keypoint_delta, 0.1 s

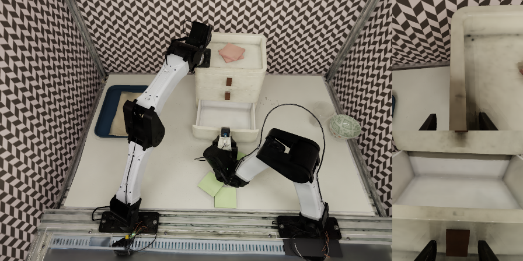R 95 820 521, 10 28 95, 99 -3 -10, 44. L -8 603 757, 6 64 77, 100 2 -9, 45. Camera 859, -2 82 57, 100 2 0

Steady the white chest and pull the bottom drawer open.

R511487474506520495514514490 L493471477508504494499504498
